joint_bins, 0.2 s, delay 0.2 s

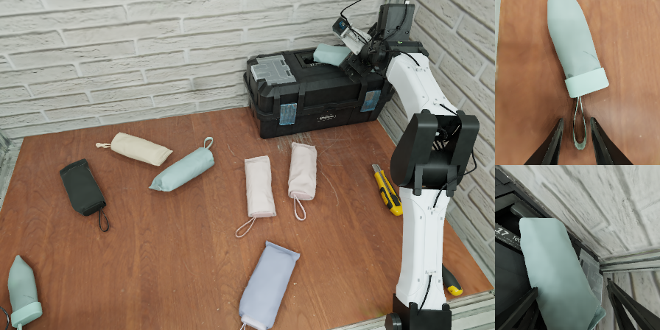R joints -15 140 140 -30 -6 -52, 660 -458 223, 85 -12 -51, 29 -70 65, 88. L joints 58 61 21 -37 25 53, 152 413 20, 47 -4 -88, 2 -100 6, 40. Camera -41 -1 701, 61 -13 -78, -21 -98 0

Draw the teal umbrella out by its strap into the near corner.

128 123 122 130 128 128 239 127 127 131 124 128 127 109
